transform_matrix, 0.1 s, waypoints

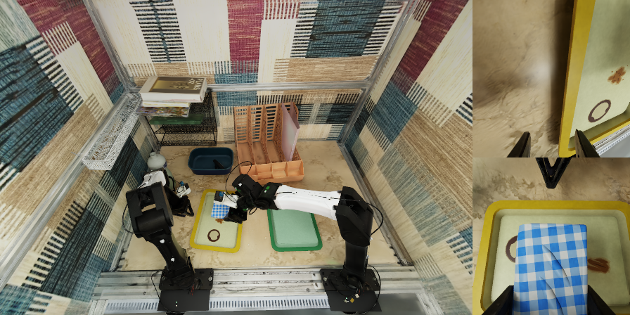R 219 152 122, 7 65 -75, 99 -11 0, 59. L 239 335 58, -14 -42 -89, -7 -90 44, 38. Camera -160 91 882, 66 3 -75, 1 -100 -3
right matrix: 0.088 0.993 0.073 0.219 0.747 -0.115 0.655 0.152 0.659 -0.004 -0.752 0.122; gripper: 0.059
left matrix: 0.987 -0.074 -0.143 0.239 -0.129 -0.897 -0.424 0.335 -0.097 0.436 -0.894 0.058; gripper: 0.038

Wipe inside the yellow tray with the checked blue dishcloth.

right matrix: 0.081 0.994 0.068 0.219 0.742 -0.106 0.662 0.152 0.665 -0.003 -0.746 0.122; gripper: 0.019
left matrix: 0.970 -0.093 -0.226 0.230 -0.192 -0.864 -0.465 0.324 -0.152 0.495 -0.856 0.067
